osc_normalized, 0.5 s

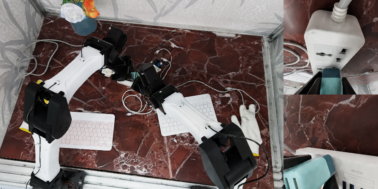R 416 46 43, 44 43 -79, -16 -83 -54, 0. L 438 76 61, 1 -48 -88, 100 -2 2, 28. Camera 141 2 777, 29 3 -96, 12 -99 0

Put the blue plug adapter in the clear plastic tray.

[-0.006, -0.002, -0.007, -0.009, 0.011, 0.000, 1.00, -0.001, -0.036, 0.179, -0.115, -0.061, -0.016, 1.00]
